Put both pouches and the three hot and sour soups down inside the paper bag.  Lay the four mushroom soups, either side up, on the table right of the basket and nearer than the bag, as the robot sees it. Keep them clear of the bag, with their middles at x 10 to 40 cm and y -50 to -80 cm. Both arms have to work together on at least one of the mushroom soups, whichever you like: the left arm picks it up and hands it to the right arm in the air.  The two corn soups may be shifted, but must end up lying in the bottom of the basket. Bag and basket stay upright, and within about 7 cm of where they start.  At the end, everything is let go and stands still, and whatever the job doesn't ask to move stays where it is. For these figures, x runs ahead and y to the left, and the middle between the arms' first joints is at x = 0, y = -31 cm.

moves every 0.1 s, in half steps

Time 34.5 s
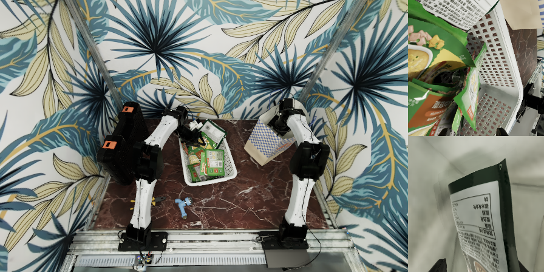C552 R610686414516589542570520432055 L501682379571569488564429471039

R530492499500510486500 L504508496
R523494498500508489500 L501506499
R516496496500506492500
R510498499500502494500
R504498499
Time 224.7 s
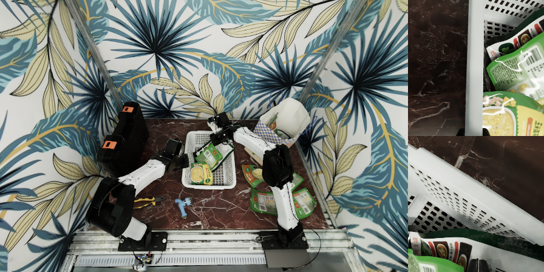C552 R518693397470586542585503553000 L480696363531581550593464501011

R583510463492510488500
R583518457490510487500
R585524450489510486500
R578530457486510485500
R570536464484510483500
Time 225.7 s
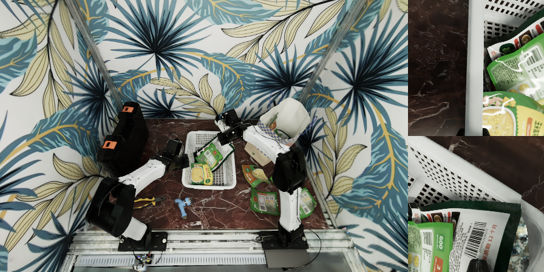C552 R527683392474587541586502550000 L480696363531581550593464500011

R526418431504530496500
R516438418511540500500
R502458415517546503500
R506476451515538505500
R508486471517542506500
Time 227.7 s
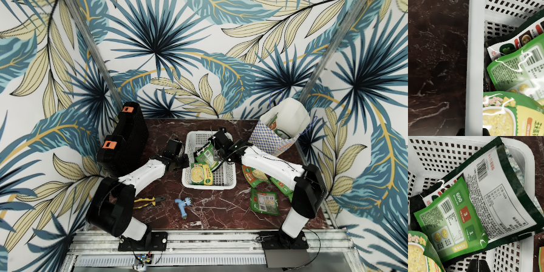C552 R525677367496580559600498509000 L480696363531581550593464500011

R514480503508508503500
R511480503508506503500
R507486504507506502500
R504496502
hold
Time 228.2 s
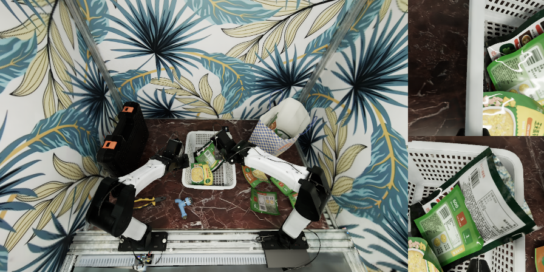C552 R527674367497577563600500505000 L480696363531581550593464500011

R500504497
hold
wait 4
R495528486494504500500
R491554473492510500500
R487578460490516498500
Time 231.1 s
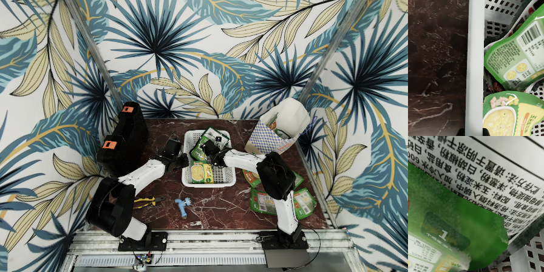C552 R521708379506582558599501488000 L478696364529581552593463505011

R511526570495498494500 L507500496500508500491
R514532570493498496500 L510500496500510500491
R516536551493500496500 L511500495500510500491
R516540534493500496500 L511500495500510500491
R517530498493500496500 L511500495500508500491
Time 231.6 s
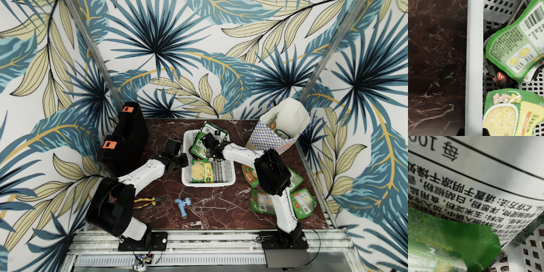C552 R520706387505581558599501489000 L478696364529581552593464505011

R516514474493500496500 L509500495500508500491
R515502452493502496500 L509500495500508500491
R512480439494502497500 L507500496500508500491
R509442439501498501514 L507500496500506500491
R509418439506496500512 L506500497
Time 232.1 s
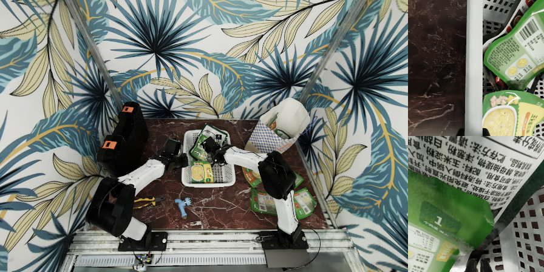C552 R522704378506583556600500490007 L478696364529581552593464504011

R518408455507492499531 L506500497
R525408471509492497521 L506500497
R532416478509490495533 L506500497
R535420478509486492522 L504500499
R533422477507484490533 L504500499
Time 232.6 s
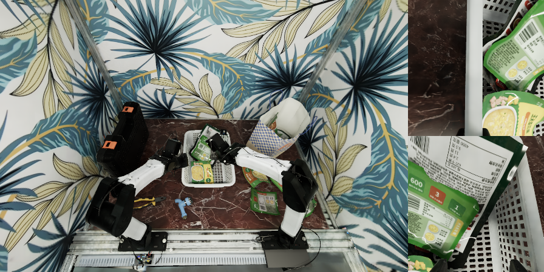C552 R525684372500577563600504496058 L478696364529581552593464503011

R532420478509482489522 L504500499
R524448485505486490512 L504500499
R517480489500492489500 L504500499
R513506493496494490500 L504500499
R509516495495496489500 L504500499
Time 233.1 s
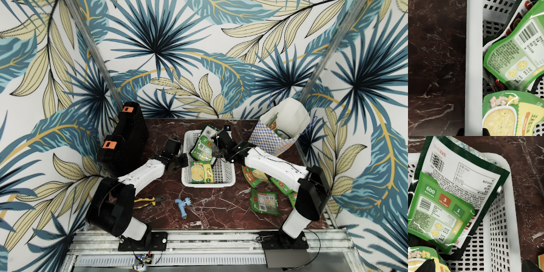C552 R527673370497574567600503501075 L478696364529581551593464503011

R507514496495498491500 L504500499
R506514497496498493500 L504500499
R504512499497498494500 L504500499
R503510500 L504500499
R501510501
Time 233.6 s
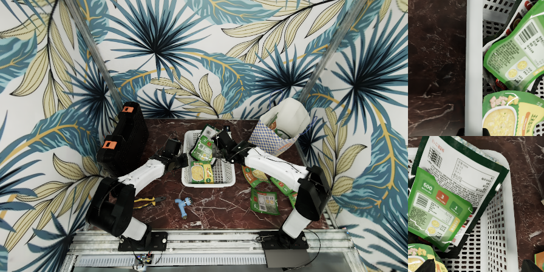C552 R528674370498575566600500503075 L478696364530581551593464503011

R501508501
R501508501
R501508501
R501506501
hold
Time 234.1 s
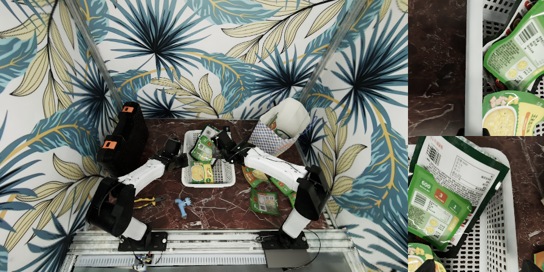C552 R528675370499575566600499503075 L478696364530581551593464503011

hold
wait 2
R497498514491490508500 L494500497499502499490
R495496527483478516500 L486500494500504500490
R489494535477468525500 L479500492499506499490
R481482538475462532500 L471500492499506499490
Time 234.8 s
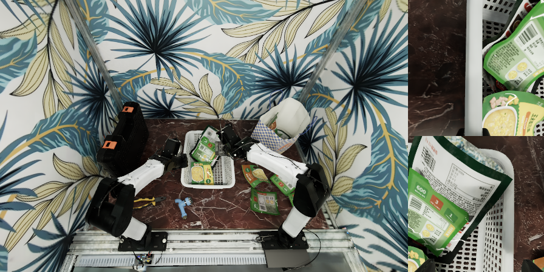C552 R531677374492580559600504508075 L478696363532580550593464499011

R465478530474454536500 L463500491
R461480526471450536500 L461500490499502499491
R461482523471450536500 L458500490499500499491
R463482519471450536500 L455500493499498499491
R464482515471450536500 L455500493499496499491
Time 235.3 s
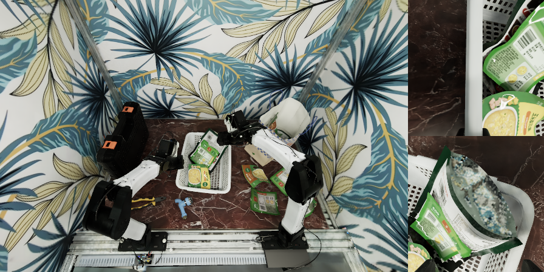C552 R530676384467585541594524526075 L474696361536580547593464491011

R464478512469448537500 L453500494499494499490
R466478510469450537500 L460500496499492499490
R469480505471452536500 L467498501497488500490
R475482491475460529500 L472498502497486500490
R478488482481468524500 L473500503497486500490
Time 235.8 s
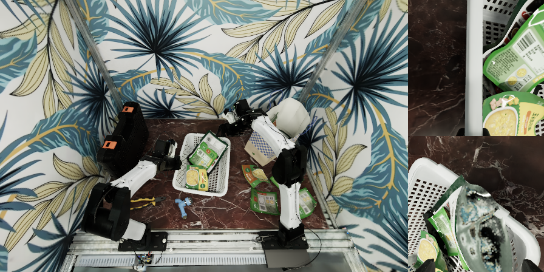C552 R528676392447583519581543540075 L472696360538580546592463487011

R481488480485476519500 L473500503499484501490
R483488488488482517500 L473500503499484501491
R485488495491486517500 L476498504497484500491
R490490501493488515500 L480498505499486499490
R490490501493490515500 L484498507500486500491
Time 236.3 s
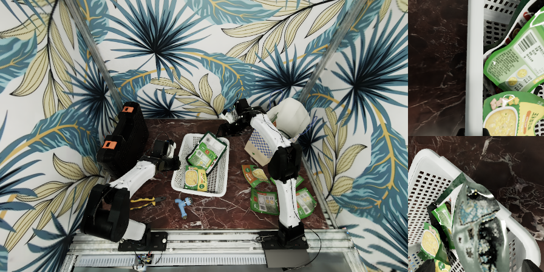C552 R527677392443581511577548543075 L470696360538581546592463489011

R489486500494490514500 L488498508500488500491
R487484493495492513500 L491500508500490500491
R488482490497494511500 L491500508500492500491
R488480490497494511500 L491500508500492500491
R488480490497494511500 L493500507501492501491
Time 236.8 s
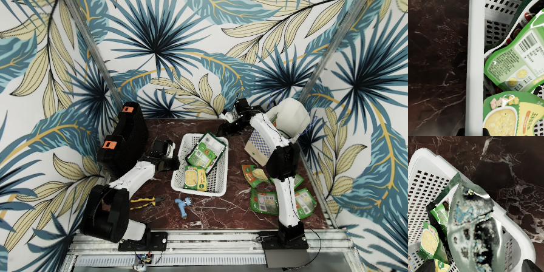C552 R527678393442581509575549543075 L470696359537581546592463491011

R488480490497494511500 L493500507501494501491
R489482494498496510500 L496500507
R493490496498498507500 L496500507
R496496498 L496500507
L496500507
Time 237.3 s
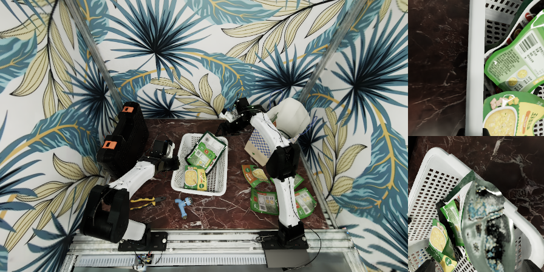C552 R525675392438578507572553544075 L470696359537581546592462492011

L496500507
L496500507
L496500507
R499508493500498494506 L496500507
R496514484497496489506 L496500507
R492522480496494484507 L496500507
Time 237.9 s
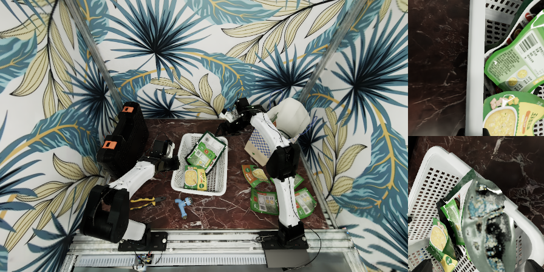C552 R525676391438579506572553544081 L470696359537581546592462493011

R491530479496494482500 L497500506
R481538482499494484500 L497500506
R476544487499496487500 L497500506
R475550494500498492500 L497500506
R475552499502500493500 L497500506
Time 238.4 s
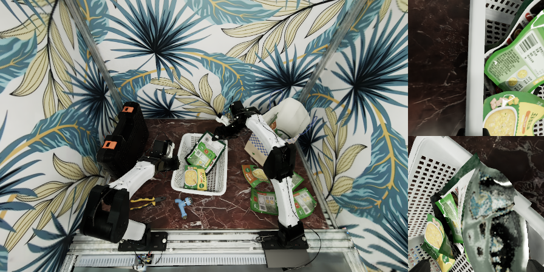C552 R522681388442582502573551546083 L469696360536581546592462493011

R474550505502500493500 L497500506
R474542508503502494500 L497500506
R476540504 L497500506
R483530502 L497500506
R487526501 L497500506
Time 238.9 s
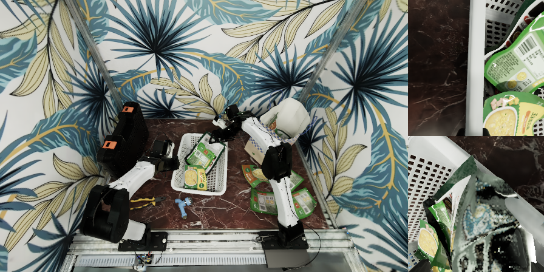C552 R518687389443582502573550546083 L469696360536581546592462493011

R486526502 L497500506
R486530500 L497500506
R484532498 L497500506
R484534498500502494500 L497500506
R487530498500502494500 L497500506
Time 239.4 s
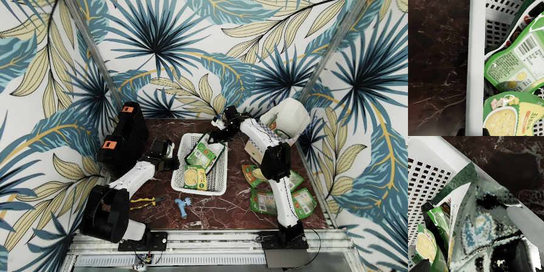C552 R517689389442582503573550547083 L469696360536581546592462493011

R492524497500502494500 L497500506
R494520497500502494500 L497500506
R496518498499502493500 L497500506
R497516497499502493500 L497500506
R497516497500502494500 L497500506
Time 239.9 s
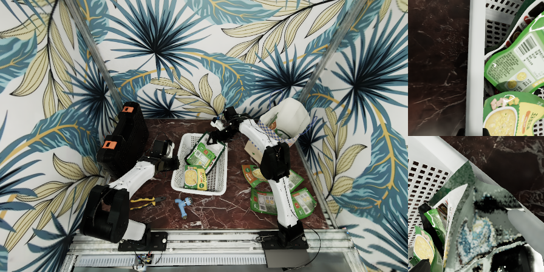C552 R516690389443582503574549546083 L469696360536581546592462493011

R497510497 L498500504
R499508499 L498500504
R501506499 L497500506
R504504499 L497500506
R504504499 L498500504
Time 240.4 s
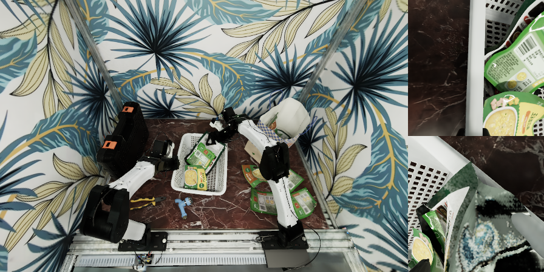C552 R515691389444583504574548546083 L469696360536581546592462493011

R504504499 L498500504
R506504497 L497500506
R506502497 L498500504
R503500494499500499460 L498500504
R500496494497500497460 L498500504
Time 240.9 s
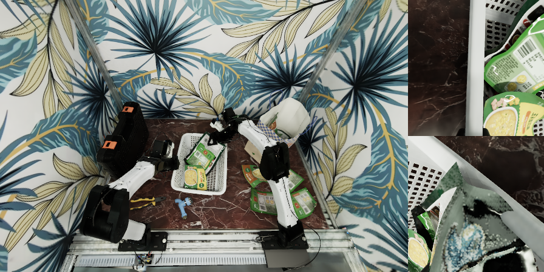C552 R516693390445584505576547545063 L469696360536581547592462494011

R489482488494498505460 L498500504
R479470487494496508460 L501500504
R476460487495496510460 L501500504
R472450485494494511460
R471442486497494511460
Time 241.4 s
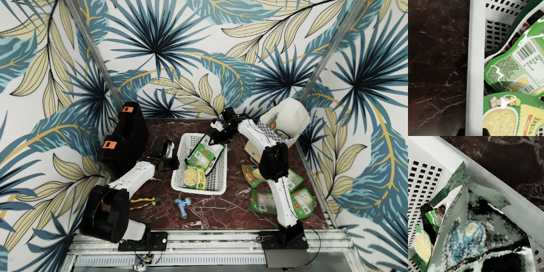C552 R516691389446584502577548542055 L469696360536581547592462495011

R471432486500494511460
R478418482511494503460
R485406478521494494460
R494392476529494489460
R501374475534494484460
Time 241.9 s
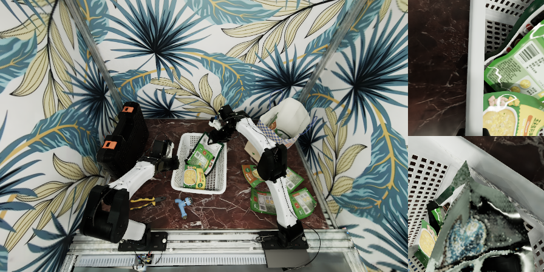C552 R514686386452587504579542544051 L469696360535581547593462495011

R511360471534494487490
R521350472533496494490
R526342472531496501490
R516356482527496508490
R510348479527496513490
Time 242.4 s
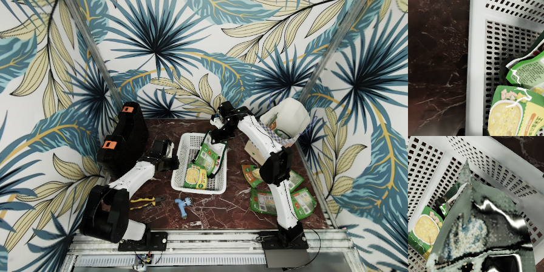C552 R519676382464593510583527548049 L469696360535581547593463495011

R508344476528496515490
R502358476525496518490
R504346472526494516490
R501364477525494518490
R498382480522494518490
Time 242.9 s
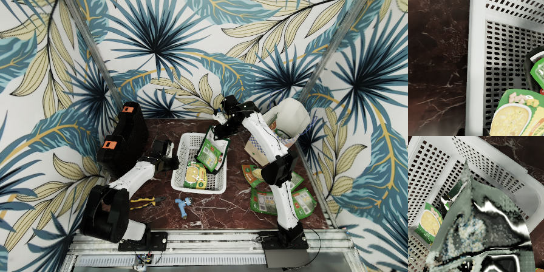C552 R522665380465592515584524549047 L469696360535581547593463495011

R493410484518494516490
R490418487515494516490
R490418490516494517490
R489420491516494517490
R487430493515496516490
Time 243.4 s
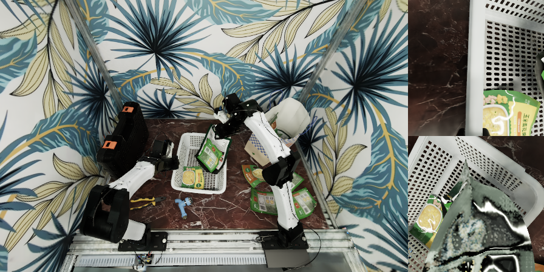C552 R522661378464592517583524550047 L469696360535581547593463495011

R486440494514496515490
R487456495510496513490
R490478498505498509490
R491496505
R493508510
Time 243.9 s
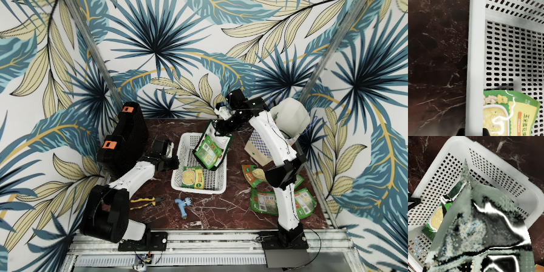C552 R521653377458588521581526553047 L469696360535581548593463495011

R495512510
R497512508
R497512508
R498514504
R500514503
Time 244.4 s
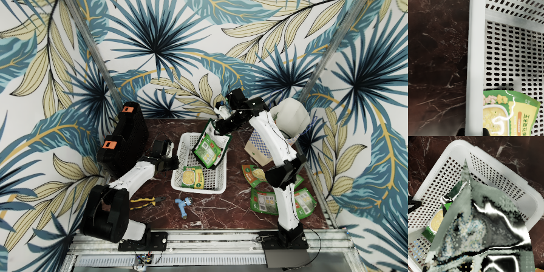C552 R521653378457587522580526554047 L469696360535581548593463495011

R501514501
R501514501
R501514501
R501514501
R501510501
R500508503
R500506503
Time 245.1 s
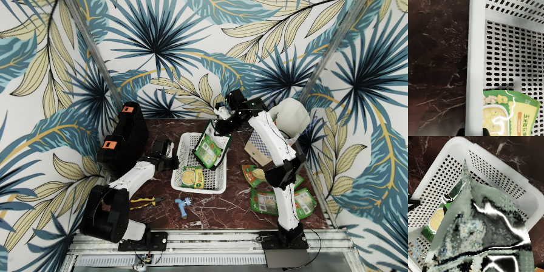C552 R521654378457588521581526553047 L469696360535581548593463495011

R501504501
hold
R500496500
hold
R489510503511514497490
R474524505520526495490
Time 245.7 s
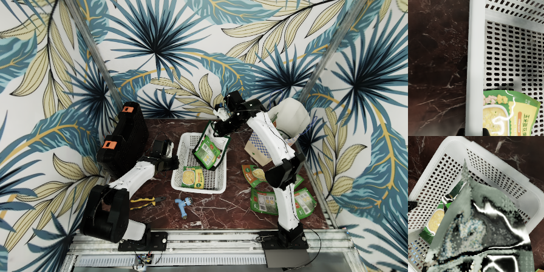C552 R520659377460589520583525550047 L469696360535581548593463495011

R463526502533536491490
R454492510547540494490
R450456517558538495490
R454438519560536490490
R464442517557532482490
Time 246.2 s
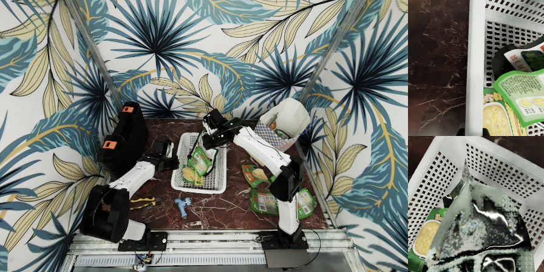C552 R507667371473588539590509542047 L469696360535581548593463495011

R473452509552528476490
R484460507545526474490
R491464511542524474490
R498470516536524477490 L504500499
R512476519527520480490
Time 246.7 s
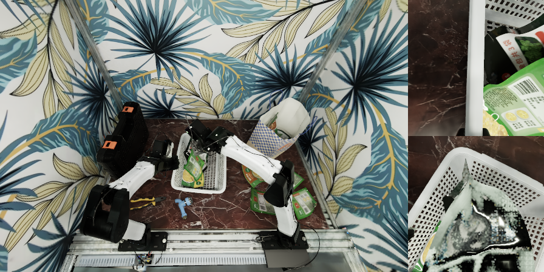C552 R498664367485582556592492537046 L469696360535581548593463495011

R516476517525520479490
R516474517525518482490
R514474515526516481490 L504500499
R512476510525514479490 L504500499
R514476512525514479490
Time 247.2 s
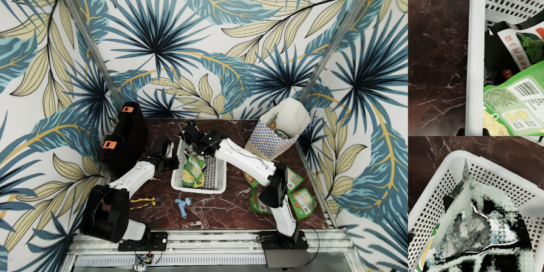C552 R496663365491579561593485534046 L469696360535581548593463495011

R514476512525514479490 L504500499
R518476513522514482490 L504500499
R521478516520514484490
R524478519517512486490 L504500499
R525478520517512486490 L504500499
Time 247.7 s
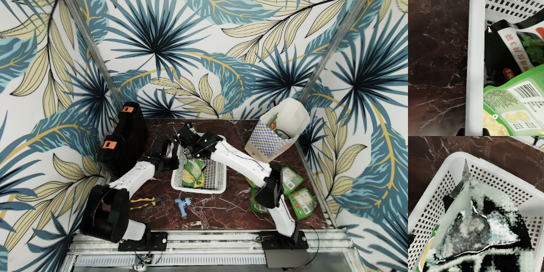C552 R494663364494577563593481532046 L469696360535581548593463495011

R526478522517512486490 L504500499
R528478521517510486490 L504500499
R526480519516510488490 L504500499
R524482516514508489490 L504500499
R519484515512506492490
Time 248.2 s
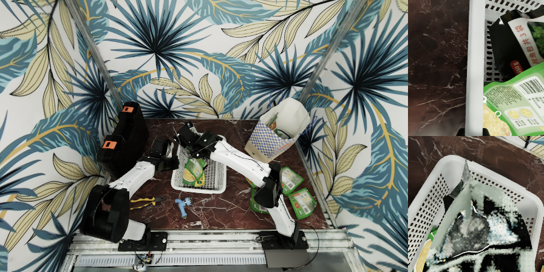C552 R496662366499575566593477529046 L469696361535581548593463495011

R514486512510506493490 L504500499
R510490507507504496490 L504500499
R507492504 L504500499
L504500499
L504500499
